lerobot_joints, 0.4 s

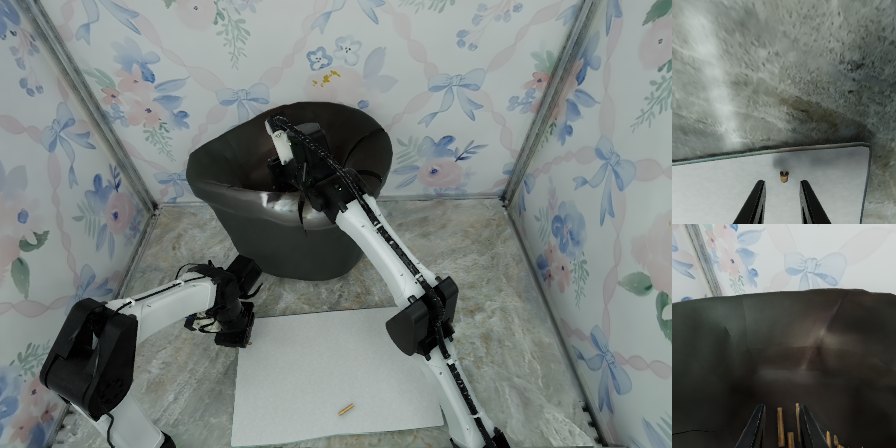R joints 37 135 155 -38 0 -1, 524 77 362, 76 56 -33, 59 -81 0, 24. L joints -24 99 62 -52 -1 -110, 268 185 34, 0 0 -100, 100 -9 0, 25. Camera -115 -73 876, 66 3 -75, 0 -100 -4
{"right_j1.pos": 36.6, "right_j2.pos": 135.0, "right_j3.pos": 154.6, "right_j4.pos": -38.4, "right_j5.pos": 0.4, "right_j6.pos": -1.0, "right_grip.pos": 26, "left_j1.pos": -23.6, "left_j2.pos": 99.1, "left_j3.pos": 62.0, "left_j4.pos": -52.4, "left_j5.pos": -0.6, "left_j6.pos": -109.5, "left_grip.pos": 27}

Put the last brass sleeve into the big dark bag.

{"right_j1.pos": 36.7, "right_j2.pos": 125.1, "right_j3.pos": 145.6, "right_j4.pos": -36.6, "right_j5.pos": 0.6, "right_j6.pos": -1.2, "right_grip.pos": 27, "left_j1.pos": -23.6, "left_j2.pos": 99.1, "left_j3.pos": 62.0, "left_j4.pos": -52.3, "left_j5.pos": -0.6, "left_j6.pos": -109.5, "left_grip.pos": 27}
